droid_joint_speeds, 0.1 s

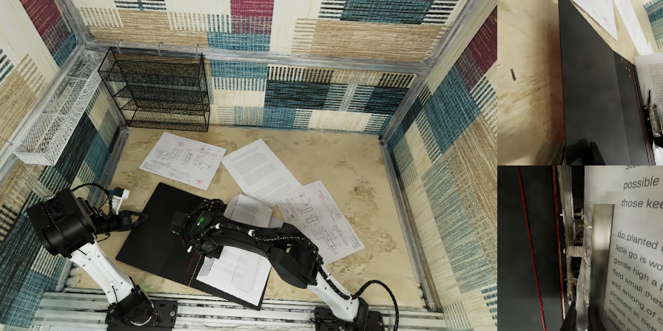R joints 69 135 111 -60 5 83, 193 134 25, 10 6 -99, -26 -96 -9, 8. L joints 42 118 58 -48 60 54, 297 376 25, 46 -74 -48, -25 -63 73, 18. Camera -110 11 967, 57 0 -82, 4 -100 3

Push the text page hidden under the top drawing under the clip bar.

[0.00, -0.02, -0.02, 0.04, -0.01, -0.02, 1.00, 0.00, 0.00, 0.00, 0.00, 0.00, 0.00, 0.85]
